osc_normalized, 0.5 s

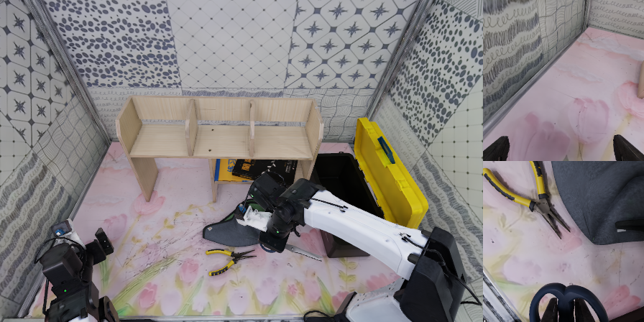R 196 -109 137, 10 14 -99, 90 -43 3, 12. L 212 418 119, 82 43 -38, 47 -88 1, 88. Camera -117 -17 799, 68 -2 -73, -2 -100 1

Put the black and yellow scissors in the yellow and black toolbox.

[0.089, -0.724, 0.289, -0.014, -0.099, -0.628, 1.00, 0.000, 0.000, 0.000, 0.000, 0.000, 0.000, -1.00]
